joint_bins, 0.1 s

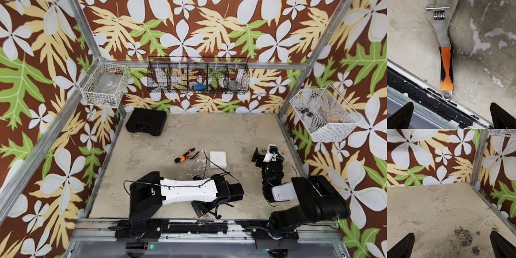R joints 5 86 8 70 20 0, 345 -325 130, 96 -24 -14, -24 -97 5, 95. L joints -78 106 80 -70 -8 -112, 92 5 89, 10 15 -98, 54 -84 -8, 95. Camera -116 60 885, 63 0 -78, 1 -100 0

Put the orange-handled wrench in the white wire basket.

128 128 128 128 128 128 255 128 130 129 128 130 127 255
